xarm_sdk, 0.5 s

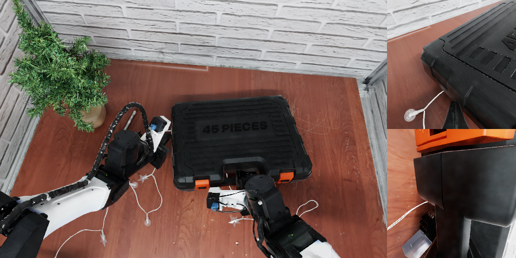R 321 -108 81, 66 27 -70, 69 14 71, 27. L 422 112 71, 73 -48 -49, -55 -83 0, 0. Camera 150 3 757, 41 5 -91, 11 -99 0
right.set_servo_cartesian([321.4, -108.5, 80.6, 134.5, -5.4, 107.3])
right.set_gripper_position(240)
left.set_servo_cartesian([422.0, 111.8, 70.9, -179.5, -60.8, -33.9])
left.set_gripper_position(0)

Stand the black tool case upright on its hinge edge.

right.set_servo_cartesian([335.2, -121.6, 113.3, 131.2, -5.9, 107.5])
right.set_gripper_position(142)
left.set_servo_cartesian([433.5, 86.1, 78.3, -180.5, -62.7, -33.1])
